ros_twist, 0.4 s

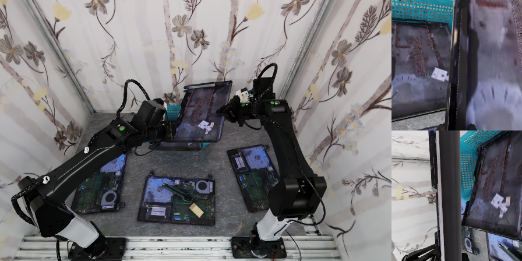R 403 -159 351, 44 74 -51, -13 -51 -85, 6. L 345 28 307, 61 -39 -68, -20 -92 35, 22. Camera -131 -60 885, 64 -1 -77, 0 -100 1

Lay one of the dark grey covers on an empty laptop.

right_twist: {linear: {x: -0.045, y: -0.025, z: 0.033}, angular: {x: -0.18, y: -0.08, z: -0.07}}
right_gripper: {position: 0.000}
left_twist: {linear: {x: -0.022, y: 0.025, z: 0.055}, angular: {x: 0.00, y: 0.00, z: 0.00}}
left_gripper: {position: 0.022}
